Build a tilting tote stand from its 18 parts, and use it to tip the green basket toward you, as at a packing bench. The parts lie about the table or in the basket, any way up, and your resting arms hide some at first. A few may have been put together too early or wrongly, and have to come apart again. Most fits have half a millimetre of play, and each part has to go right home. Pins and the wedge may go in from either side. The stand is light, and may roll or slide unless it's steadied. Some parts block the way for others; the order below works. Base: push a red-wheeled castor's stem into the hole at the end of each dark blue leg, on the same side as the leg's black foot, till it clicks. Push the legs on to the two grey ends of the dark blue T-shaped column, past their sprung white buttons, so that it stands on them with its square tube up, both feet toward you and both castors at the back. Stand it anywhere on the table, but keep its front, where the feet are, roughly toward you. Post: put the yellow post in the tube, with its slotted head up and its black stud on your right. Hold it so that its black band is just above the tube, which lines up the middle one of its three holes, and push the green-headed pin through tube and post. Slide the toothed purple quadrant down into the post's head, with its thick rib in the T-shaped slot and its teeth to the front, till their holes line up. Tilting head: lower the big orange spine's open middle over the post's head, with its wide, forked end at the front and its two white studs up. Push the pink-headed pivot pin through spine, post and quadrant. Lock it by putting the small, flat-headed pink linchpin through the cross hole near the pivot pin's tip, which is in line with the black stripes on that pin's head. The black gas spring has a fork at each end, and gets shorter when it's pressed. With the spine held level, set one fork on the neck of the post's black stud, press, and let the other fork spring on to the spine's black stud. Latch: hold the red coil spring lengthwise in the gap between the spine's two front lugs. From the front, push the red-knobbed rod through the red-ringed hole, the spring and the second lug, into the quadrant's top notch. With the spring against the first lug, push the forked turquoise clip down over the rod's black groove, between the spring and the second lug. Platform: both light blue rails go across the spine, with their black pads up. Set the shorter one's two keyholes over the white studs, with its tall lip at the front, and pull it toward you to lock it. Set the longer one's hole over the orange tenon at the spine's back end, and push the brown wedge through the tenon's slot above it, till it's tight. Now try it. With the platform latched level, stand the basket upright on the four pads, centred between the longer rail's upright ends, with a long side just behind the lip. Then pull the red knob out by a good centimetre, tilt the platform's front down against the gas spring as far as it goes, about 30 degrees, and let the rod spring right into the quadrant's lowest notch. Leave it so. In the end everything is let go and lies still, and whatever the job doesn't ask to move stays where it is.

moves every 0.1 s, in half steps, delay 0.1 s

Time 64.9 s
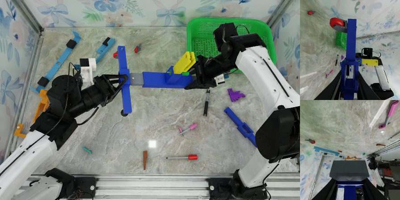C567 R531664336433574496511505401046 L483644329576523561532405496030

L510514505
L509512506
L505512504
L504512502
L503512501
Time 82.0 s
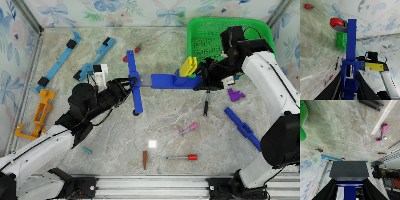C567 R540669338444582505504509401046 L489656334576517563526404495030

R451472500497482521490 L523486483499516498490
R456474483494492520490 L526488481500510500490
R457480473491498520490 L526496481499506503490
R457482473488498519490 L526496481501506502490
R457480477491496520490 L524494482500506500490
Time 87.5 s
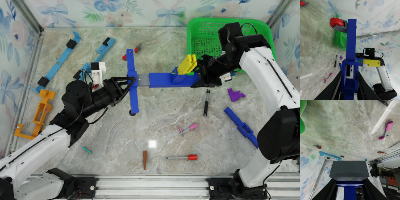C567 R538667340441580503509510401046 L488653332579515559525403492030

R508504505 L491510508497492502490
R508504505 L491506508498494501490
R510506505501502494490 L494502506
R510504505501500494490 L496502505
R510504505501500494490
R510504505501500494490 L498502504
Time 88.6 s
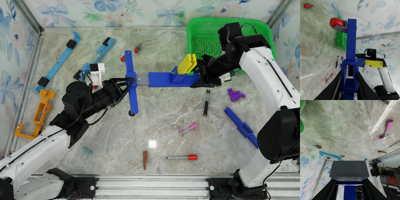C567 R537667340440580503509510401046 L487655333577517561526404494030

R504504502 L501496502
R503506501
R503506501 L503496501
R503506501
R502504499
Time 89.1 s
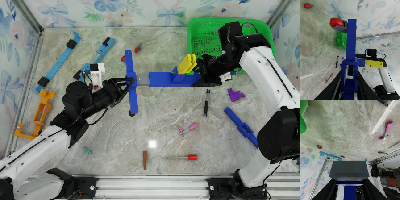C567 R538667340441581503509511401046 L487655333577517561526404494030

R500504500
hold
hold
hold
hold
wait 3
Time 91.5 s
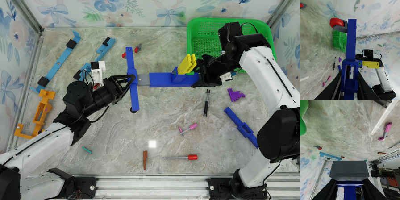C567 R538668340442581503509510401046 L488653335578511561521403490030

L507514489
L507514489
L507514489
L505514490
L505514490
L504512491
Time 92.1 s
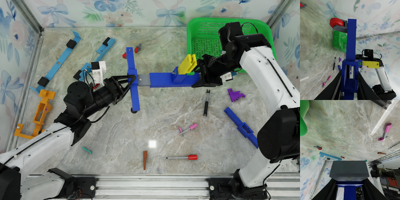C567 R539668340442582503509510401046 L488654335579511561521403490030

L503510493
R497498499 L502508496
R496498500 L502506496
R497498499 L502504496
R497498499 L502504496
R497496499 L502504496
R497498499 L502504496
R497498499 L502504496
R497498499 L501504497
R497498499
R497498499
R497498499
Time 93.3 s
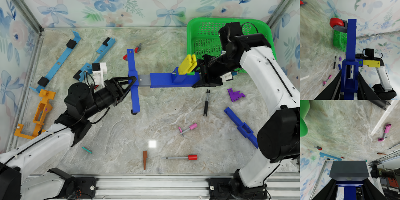C567 R539668340443582503509510401046 L488655334579512560521403491030

R497498499
R497498499
R497498499 L498504501
R497498499 L495506503
R497498499 L495508503
R497498499 L495510503
L493504507
L492502505
L492502505
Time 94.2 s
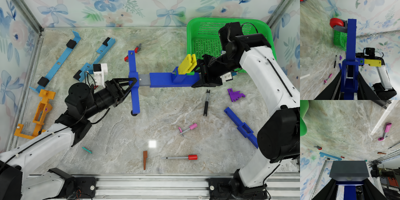C567 R539668340442581503509510401046 L489656333580512559521403492030

L492500505
L493502507
L493500507
L493500507
L494500506
L496500505
L497500502
L497500502
L498500504
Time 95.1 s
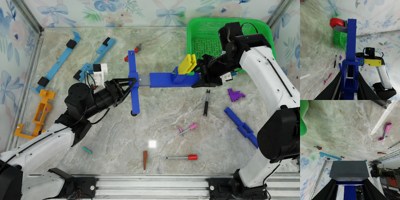C567 R539668340442581503509510401046 L488656333580512558521403491030

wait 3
R494498501501498502490 L506500499499500498490
R489496502500496504490 L514502496500502496490
R487492501500494504490 L517502494499504498490
R484486501500494504490 L519504493497506502490
R482484494 L521504492496504505490
R482480490499498503490 L524506490496502505490
R484482489500500504490 L525506491497500502490
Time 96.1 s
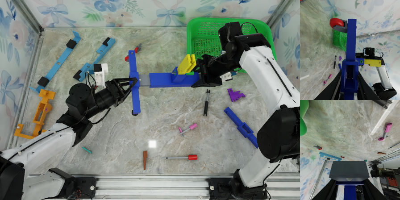C567 R538668340442581503510510401046 L490657333580512559521403491030

R488486489500504507490 L525504494
R490490492501504509490 L521504496498500497490
R490492492500502512490 L523502495499502494490
R490486499503498512490 L518494496500506493490
R489482505505496511490 L510490496502508492490
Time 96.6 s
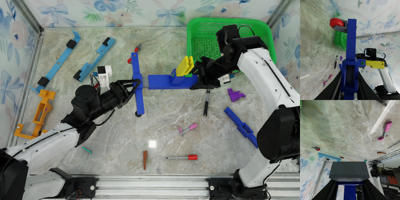C567 R537670339441581502508508401046 L492659334579513560521403493030

R487478506505492508490 L508488495501510494490
R486476508504490507490 L508490495499512498490
R487472506505492504490 L511492491498510501490
R489472505503494501490 L512492493498508504490
R492480498502498503490 L512496493498504504490
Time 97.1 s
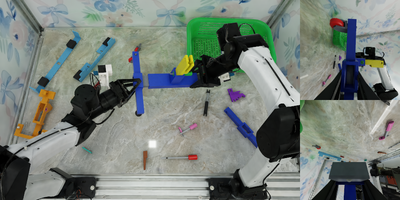C567 R537668340440580502510510401046 L492658334581511558520402491030

R494488494500500504490 L511496491498502501490
R495492496 L509498492
R495492496 L509496492
R501494497501502502490 L504494495500500500490
R506496499502502499490 L500492500500498500490
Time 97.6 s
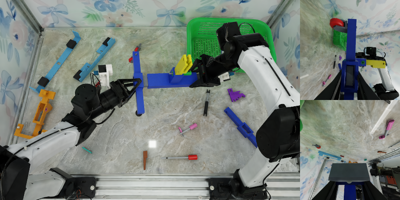C567 R537668340440580502510510401046 L492658334580512558520402492030

R506496499 L498492501
R510498501502502496490 L497490502502496499490
R513500501501502494490 L496488505
R512500500501502494490 L496488505
R510500501501502494490 L495488503
R510500501501502494490 L495488503
R510498501501502494490 L495488503
R510500501501502494490 L495488503
R510500501503502493490 L498490504
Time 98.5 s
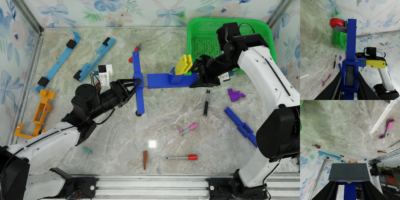C567 R536668340440580501510509401046 L492658334580512559520402492030

R512500500503502493490 L498490504
R512500500503502493490 L498492504
R512500500503502493490 L498492504
R512500500503502493490 L498492504
R510500501501502494490 L498492504
R510502501501502494490 L499494506
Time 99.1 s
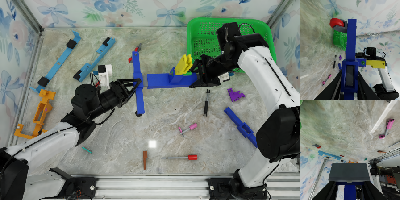C567 R536667339440580502510510401046 L492658333580512559520402492030

R508504502 L500496504
R508504502 L499496503
R508506502 L499496503
R508506502 L499498503
R508506502
R508506502
R507506503
R507506503
R507506503
R503504501
R497500499500500500490
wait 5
R493500500499498503490 L508500497501502497490
R488498500500494504490 L517504494500506496490
R485492502500494504490 L522504493499508498490
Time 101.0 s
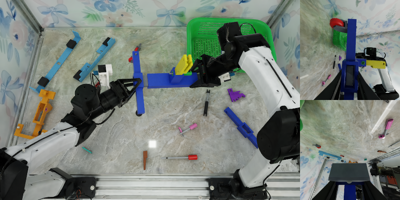C567 R537667339440580502509510401046 L492657334580511559520402492030

R479486501500492504490 L525506491498510501490
R476482496501492506490 L529506489498508501490
R476480492501496506490 L531506485499506503490
R474486488500498507490 L534512486498504501490
R474490485499500510490 L534512486497502499490
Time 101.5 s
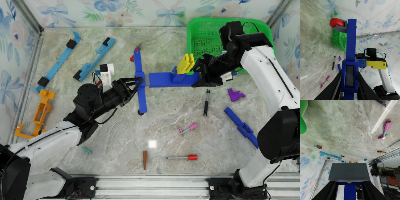C567 R539666339441581503508510401046 L494657334579511560520402492030

R469496489500498514490 L535512488498504497490
R461500491498496520490 L532512492499506494490
R453498501498492520490 L525510494499506494490
R449494506499488522490 L519504493497510492490
R446486508500486519490 L514498489497512495490
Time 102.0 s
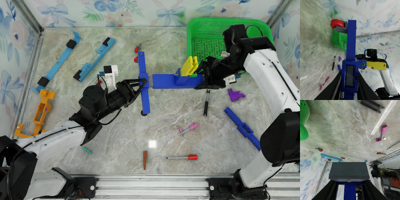C567 R542668339443582505506510401046 L497659334579510560520402491030

R444482509500482519490 L516498488496514498490
R444478509501484516490 L517498485496514500490
R447476502501484513490 L520502483495514503490
R449484494500488514490 L521506477496512500490
R451490490497490518490 L521510477496510500490
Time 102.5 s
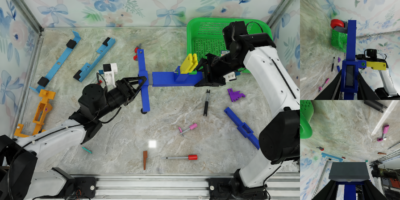C567 R541666340443582505507511401046 L497657336579509561519402490030

R450492489497490518490 L521510477496510500490
R450492489497490518490 L520510476496512500490
R454494491498490515490 L516508480496508500490
R461496494499492513490 L512506485497506499490
R464498494497492511490 L509506487
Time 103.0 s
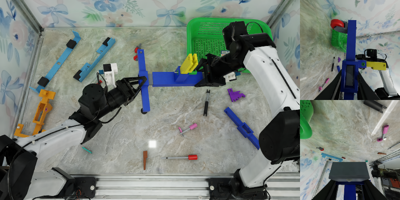C567 R541667340443582505506510401046 L497658336579510561519402491030

R466500495498494508490 L505504490497504499490
R470502497498494508490 L505502492497502499490
R470502497498494508490 L505504492
R470502497498494508490 L505504492
R470502497498494508490 L505502492
R470502497498494508490 L505502492
R472502496498494508490 L505502492
R472502496498494508490 L505504492
R473502498497494507490 L505504492
R473500498500494507490 L505502492
R473500498500494507490 L505502492
R475500497498494508490 L505502492
R475502497497494507490 L505502492
R475500497498494508490 L505502492
R475500497500494507490 L505502492
R475500497498494508490 L505502492
R475500497498494508490 L505502492
R479500497499496506490 L503502493
R486500497 L502502496499502498490
R492500498499498503490 L502500496
R497500499500500500490 L502500499500500500490
hold
R496500498
R496500498
R496500498
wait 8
R493498500500496504490 L505500497499504498490
R488496503501492506490 L508502495499508498490
R483488503500490504490 L514504492498510501490
R482482504502488503490 L519504488498514504490
R479476497502492503490 L522506486497512507490
R475478490500496504490 L524510485496508509490
R475488483498498508490 L524516482497506507490
R476492477497502511490 L524516482498504504490
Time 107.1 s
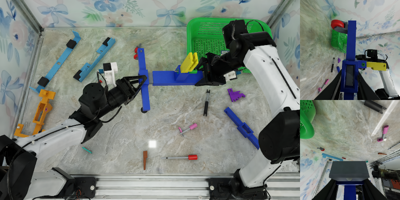C567 R542666341445583505506511401046 L497657336578510562520402490030

R473496479497500518490 L525514484497506499490
R469496484498498523490 L524514485499508494490
R466494498499492524490 L520512487496510490490
R464490506499486524490 L519506488498514489490
R461480510502482522490 L519500486497518492490
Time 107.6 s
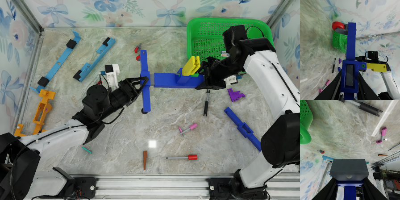C567 R543669339446584507503510401046 L498659336577511563521403491030

R460476511501478521490 L518502484495522496490
R462466507501480516490 L521500480496522500490
R465460501501482513490 L526500477496522505490
R469462489500488512490 L528502473497520507490
R470468479500492512490 L529510470495516508490
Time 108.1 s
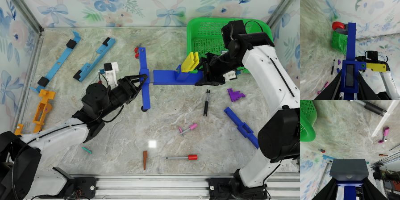C567 R542667342446584506505510401046 L497658338576509564520402491030

R470480474498496515490 L527514471494514506490
R472484470499498517490 L527514471497510502490
R468484480500494519490 L525514475496514500490
R465482493501488521490 L520512478496518498490
R461480498501486521490 L516510480496516498490
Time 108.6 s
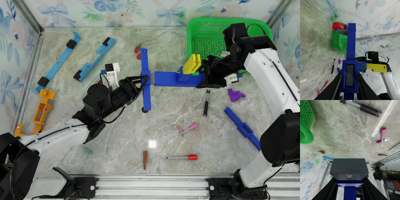C567 R543668340447584507503509400046 L499658337576511564521403491030

R461480498501486521490 L516510480496516498490
R461480498501486521490 L516510480496516498490
R467482500502486518490 L514508484498514497490
R472486501501488516490 L510506486499512498490
R475486501501488513490 L510506489499512498490
R479490501500490512490 L506504491499510498490
R483492503501490509490 L503504493499508498490
R483492503501490509490 L503504493499508498490
R483492503501490509490 L503504493499508498490
R483492503501490509490 L503504493499508498490
R483492503501490509490 L503504493499508498490
R485492502501490509490 L505504492499508498490
R487494499501492509490 L508506490499508498490
R490494495499494510490 L508506490499508498490
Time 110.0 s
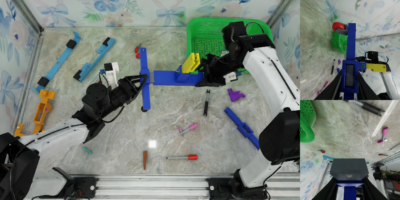C567 R542668341446584507504510401046 L498657338576510564521403491030

R490494492498494508490 L510508489499508498490
R490496492498494508490 L508508490500508500490
R492496491497496507490 L505506492
R492492491498498508490 L505504492
R492492491498498508490 L504504495
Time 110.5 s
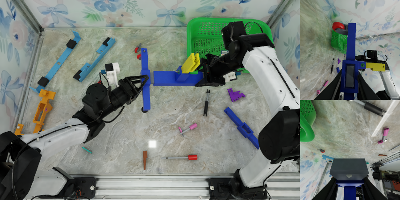C567 R542668341446584506506511401046 L498658337577509563519402491030

R493492493497498507490 L504504495
R493492493499498506490 L502504496
R491492494499498506490 L502504496
R492492495500498507490 L502504496
R492492495500498507490 L502504496
R491492496500498507490 L502504496
R491492496500498507490 L502504496
R491492496500498507490 L502504496
R491492496500498507490 L502504496
R491492496500498507490 L502504496
R491492496500498507490 L501504497
R494496499499500503490 L502504496
R499500498500500500490 L501504497
L501504497
L502504499
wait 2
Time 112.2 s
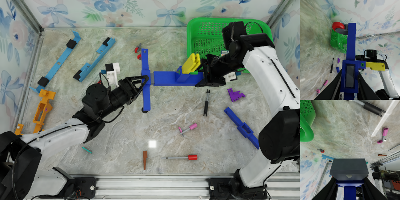C567 R542668341446584505506510401046 L499658337578509562518402490030

R494498501499498503490 L503504498498504501490
R488498500499496506490 L507504496497508499490
R485490502500494504490 L512506493497510502490
R483484503500494504490 L517506489496510505490
R480482498500496504490 L520508487495508508490
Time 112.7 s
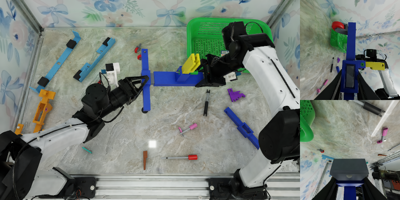C567 R542668341446584505506510401046 L499658336579508561518402490030

R477480493501498506490 L525510487496506509490
R478486490501500509490 L525512487495504508490
R478490488499502510490 L526510489496502505490
R476494489500502514490 L526510489498502501490
R473494491501500516490 L526504489499504498490
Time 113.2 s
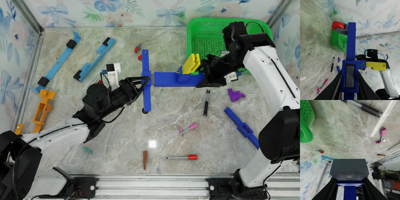C567 R543668340447584504506509401046 L499659336579510561519402492030

R470490497502498518490 L522500493500504496490
R465486505503494520490 L518496496501506494490
R465480508503492517490 L517494494500508496490
R463478509502488515490 L519494493499510498490
R462474507503490512490 L520494490497510502490
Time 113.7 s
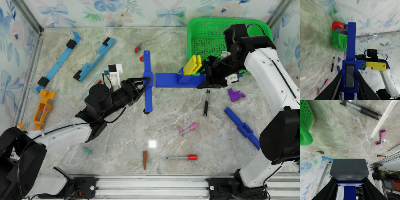C567 R544670340447584505505509401046 L500660336579510560518402491030

R463470504504490510490 L521496489497510507490
R465474496501494509490 L522498486498508508490
R464476492501496509490 L522502486498504508490
R464482487499500510490 L521504485497502507490
R464486485499502513490 L522504486498500504490
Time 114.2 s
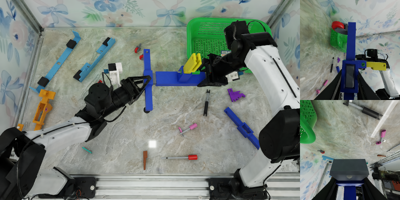C567 R544668341447585505506510401046 L500659337579509560518402491030

R465488489499498513490 L519504488498502504490
R464488494500496514490 L517502489497506502490
R463486497501494513490 L515502490
R463484497501494513490 L515500490
R468488499500496512490 L513500494498502501490
R472490501501498509490 L510498496
R475492501501498509490 L508496497500500500490
R479494501501498506490 L507496500
R483498503502498503490 L504494502500496500490
R483498503 L504494502
R483496503 L504494502
R482496502 L504494502
R483498503 L504494502
R482498502 L504494502
R482498502 L504494502
R483496503 L504494502
R482498502 L504494502
R482498502 L504494502
R483498503 L504494502
R482498502 L504494502
R482498502 L504494502
R482498502 L504494502
R489498502501500502490 L504494502
R496500500 L504494502
R497500499 L504494502
L504494502
L504494502
L504494502
L502494503
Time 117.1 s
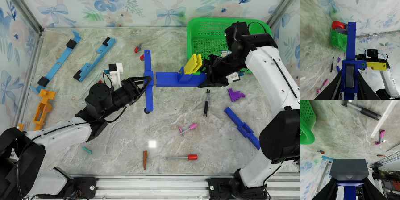C567 R545668340447585505505509401046 L501659336579510560519402491030

R496500500 L502494503
R496500500 L500494504
R496500500 L500494504
R496500500 L500494504
R494500499 L500494504
R494500501 L500494504
R494498501 L500494504
R494498501 L500494504
R494498501 L500492504
R494498501 L500494504500498500508
R494498501 L500494504
R494498501 L500494504
R494498501 L500492504
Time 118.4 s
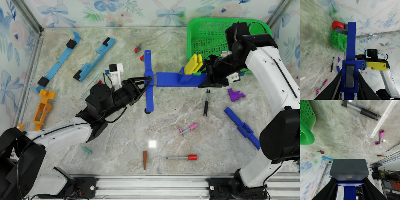C567 R545669340447585505506509401046 L501659336579510560519402491030

R494498501 L500492504
R494498501 L500492504
R494498501 L500492504
R494498501 L500492504
R493498500 L500494504
R494498501 L500494504
R493498500 L499492506
R493498500 L499492506
R493498500 L499492506
R493498500 L499492506
R493498500 L500492504
R493498500 L499492506
R493498500 L499492506
R493498500 L500492504
R492498498 L504498500500500500500
R489496497500500504490 L507502493500504500500
R483494496499498506490 L511504491499504503500
R478490495500498507490 L514504489499506506500
R472488494499496510490 L516506488497506507500
R468486494499496513490 L519506486498508508500
R467486492499496513490 L518506487497508511500
R465486493499496513490 L519506488497506511500
R465486493499498513490 L518506487498506508500
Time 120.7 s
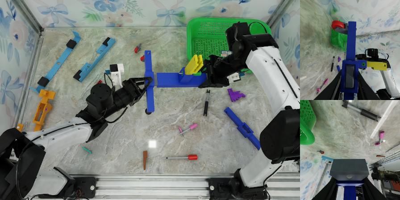C567 R545669340447585505506510401046 L502659336580511560520402492030

R465486493499498513490 L519506488499506506500
R462486493497498511490 L517506489499506503500
R462486493497498511490 L519506488500506500500
R462486493497498511490 L519506488499508498500
R462486493497498511490 L519506488500508496500
R462486493497498511490 L519506488500508496500
R461486491496498512490 L519506488499508494500
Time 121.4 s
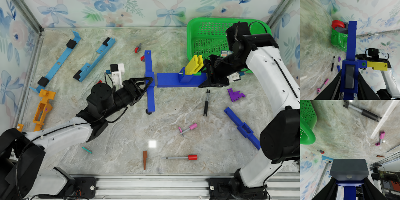C567 R545669340447584505507511401046 L503660336580511559520402492030

R465486493496500512490 L510504494499504494500
R471486495496502512490 L503502501499502491500
R472486494495504510490 L503502501498502489500
R472486494495504510490 L502502499498502489500
R470486493494504513490 L502500499498502489500
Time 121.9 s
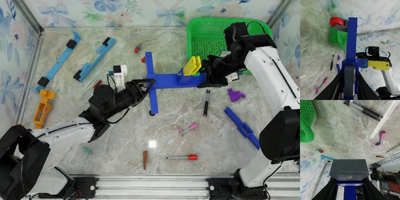C567 R544669340447585505509511401046 L504661335582509557518402491030

R470484493494504513490 L499498498498502489500
R470484493494504513490 L501498497499502494500
R470484493494504513490 L502498496496502498500
R470484493494504513490 L503498498497500499500
R470484493494504513490 L503498498497500502500
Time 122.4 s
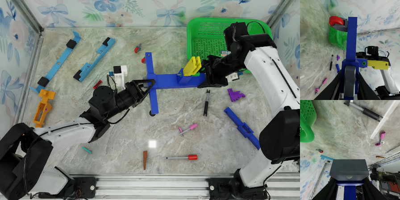C567 R544669340447585505510511401046 L504661334582508557516402490030

R470484493494504513490 L503498498496500505500
R470484493494504513490 L503498498497500507500
R470484493494504513490 L502498499497500507500
R469484496494504513490
R475486497495506510490 L499496506499498503500
R481490500495506508490 L496494509498494501500
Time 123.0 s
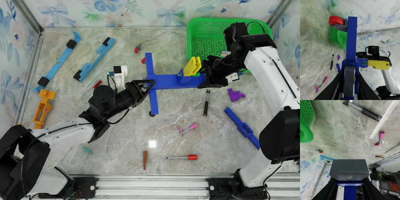C567 R544669339447585504510511401046 L504661334582510556518402491030

R486492500497508507490 L491492513500492500500
R487492501497508507490 L491492513501492502500
R491496501495508503490 L489492516501490502500
R497498502497508502490 L486490518501490502500
R497498502497508502490 L486490518500490500500
R495496503497508502490 L486490518500490500500
R495498503497508502490 L486490518501490502500
R495498503497508502490 L486490518501490502500
R495496503497508502490 L486490518500490500500
R495498503497508502490 L487490517500490500500
R497498502497508502490 L487490517500490500500
R497498502497508502490 L487490517502490499500
R497498502496508500490 L487492517502490499500
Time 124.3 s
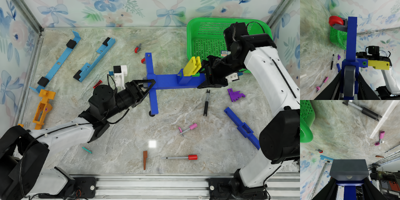C567 R544669339447585504509511401046 L504661334582510556519402491030

R497498502496508500490 L487492517502490499500
R497498502496508500490 L489492516502490499500
R498498504498508501490 L489492516502490499500
R498498504498506501490 L490492514502490499500
R498498504 L490494511502492499500
L492494510
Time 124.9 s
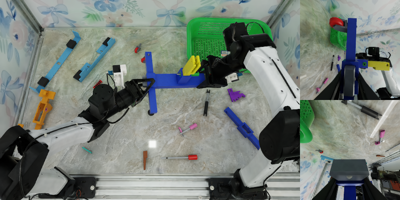C567 R543669339447584504507509401046 L504660335581510558519402491030

L494496506
R504500502 L498498504
R506500501
R506500501
R504500500
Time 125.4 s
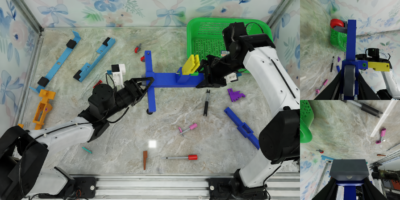C567 R543668340446584504506509401046 L503660336580510560519402491030

R493508504 L492508505
R483516506499500498490 L483518511
R467536516496502498490 L466538521497500499500
R455554523495502496490 L457560525
R464556518492500495490 L466562517496502500500
R463568516490500495490 L464576513491504501500
R460568515489500493490 L457578518491504501500
